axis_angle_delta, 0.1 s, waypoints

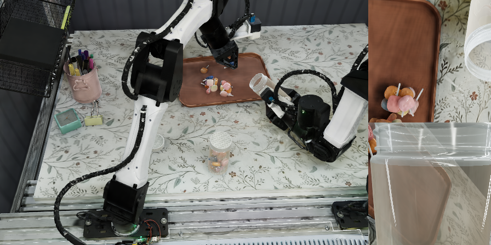R 344 -112 73, 94 27 -19, 33 -65 68, 53. L 403 14 155, 1 -48 -88, -98 -19 9, 21. Camera -399 182 861, 64 -3 -77, -4 -100 0

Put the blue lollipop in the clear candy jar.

right position: 0.0 0.0 -0.1; rotation: -0.65 -0.27 -0.71 0.2; gripper: 1.3
left position: -4.0 -3.9 1.5; rotation: -0.25 -0.19 -0.95 23.5; gripper: 1.6
